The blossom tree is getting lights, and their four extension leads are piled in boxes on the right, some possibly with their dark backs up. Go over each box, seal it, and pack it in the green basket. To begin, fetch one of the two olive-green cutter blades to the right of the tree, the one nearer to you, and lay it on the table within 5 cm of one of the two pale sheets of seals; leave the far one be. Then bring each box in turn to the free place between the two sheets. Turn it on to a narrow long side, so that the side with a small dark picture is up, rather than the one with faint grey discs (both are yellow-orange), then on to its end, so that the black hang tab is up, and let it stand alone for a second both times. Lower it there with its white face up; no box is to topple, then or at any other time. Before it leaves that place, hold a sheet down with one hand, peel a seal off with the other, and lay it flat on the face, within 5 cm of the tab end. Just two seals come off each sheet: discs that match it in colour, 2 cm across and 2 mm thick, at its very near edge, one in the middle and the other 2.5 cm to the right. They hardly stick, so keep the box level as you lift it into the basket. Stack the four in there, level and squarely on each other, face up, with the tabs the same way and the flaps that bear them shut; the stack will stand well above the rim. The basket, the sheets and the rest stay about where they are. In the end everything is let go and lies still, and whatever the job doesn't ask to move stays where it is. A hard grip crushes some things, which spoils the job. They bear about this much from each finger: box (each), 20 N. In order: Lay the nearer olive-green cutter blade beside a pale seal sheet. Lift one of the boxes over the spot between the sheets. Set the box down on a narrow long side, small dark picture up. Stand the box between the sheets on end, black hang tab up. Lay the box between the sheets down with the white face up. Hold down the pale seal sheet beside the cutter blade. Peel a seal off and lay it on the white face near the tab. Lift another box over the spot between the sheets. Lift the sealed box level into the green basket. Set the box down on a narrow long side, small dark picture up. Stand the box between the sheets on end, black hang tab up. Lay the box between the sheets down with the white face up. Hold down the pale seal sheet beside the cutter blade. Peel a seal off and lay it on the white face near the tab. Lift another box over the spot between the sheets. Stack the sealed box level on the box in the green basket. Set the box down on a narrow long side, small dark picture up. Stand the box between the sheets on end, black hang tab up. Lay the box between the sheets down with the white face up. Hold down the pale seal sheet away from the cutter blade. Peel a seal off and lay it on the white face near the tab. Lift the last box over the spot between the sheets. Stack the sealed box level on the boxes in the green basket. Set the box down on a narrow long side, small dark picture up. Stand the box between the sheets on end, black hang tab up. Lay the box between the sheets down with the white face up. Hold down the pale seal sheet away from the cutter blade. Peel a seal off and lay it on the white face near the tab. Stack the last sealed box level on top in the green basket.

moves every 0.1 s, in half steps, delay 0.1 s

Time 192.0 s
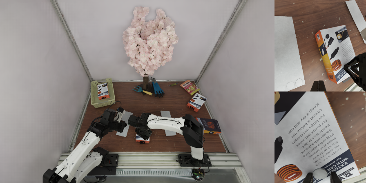C550 R507706317501600499582499442034 L478685330555576536582461458002

hold
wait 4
R501494502501500502500
R501486502
R499472503503500508500 L505502496496498501540
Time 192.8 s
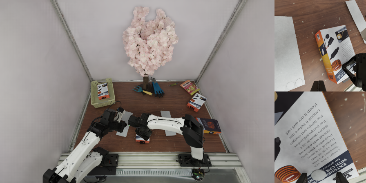C550 R508707317501600499582499442041 L478685330555576536582461458002

R497460503504500511500 L510502492491496505540
R496448508508502516500 L516506484484492509539
R494436513509502520500 L519506481480488515519
R507440540513502519518 L523504475477482520510
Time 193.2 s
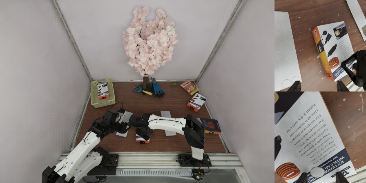C550 R508705317499600500582501442041 L481686327553578532582461459054

R520450567516502516518 L527502472475476527500
R523464564514502510510 L515500480480476523500
R529474575515502508500 L509502482487472525500
R529476575515500508500 L504504480492470528500
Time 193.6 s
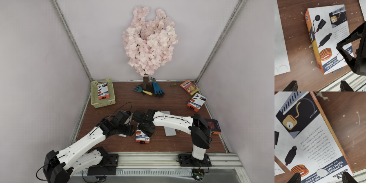C550 R511701324495600505580507440059 L487688321543588522588465467059

R533478580518498509500 L511502471496472531500
R542476587520500508500 L514504472502470531500
R544474589519498506500 L512506473509468533500
R543472585519498506500 L510504473515468531500
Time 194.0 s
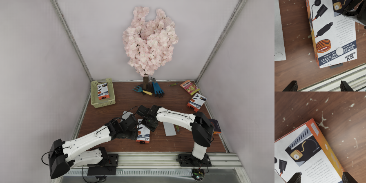C550 R518702334496599510579509439059 L491691314528593521594477474059

R547472584521498506500 L511502475523470526500
R552474580522496503500 L511500475533470523500
R551474578522496503500 L511500477536472520500
R553474577522498501500 L517500482538476513500
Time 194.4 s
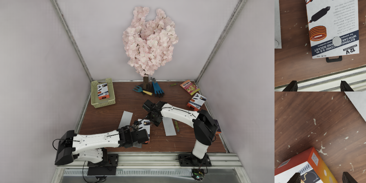C550 R528702345498599515578511438059 L496694305515594530597492478059

R559474575522498501500 L518502485540478508500
R559474571521498499500 L519502487541482503500
R565472569521498499500 L522512497534484501500
R566472571522498497500 L526524508529486499500
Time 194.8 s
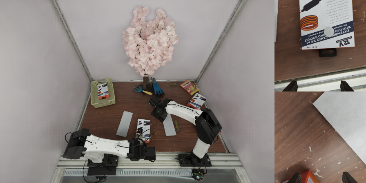C550 R538703354501598520577512438059 L500697298509590543598499482059

R565472569522498497500 L530530513522488497500
R569472563522500495500 L524524515518492498500
R573472560522500495500 L515516514515496499500
R574470558522500495500 L507510515513498502500
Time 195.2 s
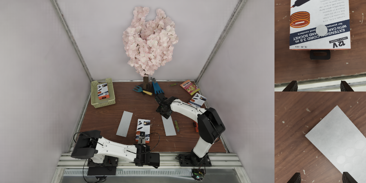C550 R550704362506597525577512437059 L505703298508587549599498487059

R578470556521500493500 L499506515512498504500
R579470554520500491500 L492504513511498507500
R578472552520500491500 L488502515511498507500
R583472546520500489500 L485502513511500509500
